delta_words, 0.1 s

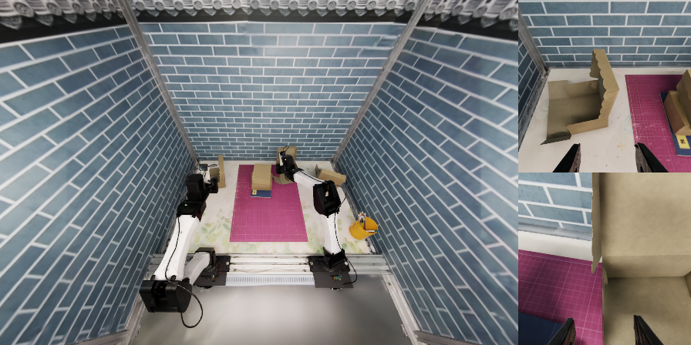R 161 776 718, -16 57 80, 98 -1 20, 47. L -243 602 461, 0 42 91, 100 0 0, 46. Camera 884, 1 76 64, 100 -1 0

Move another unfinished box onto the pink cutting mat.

R left 3 down 17 away 2 tipaway 1 tipleft 1 close 1 L tipaway 0 close 1
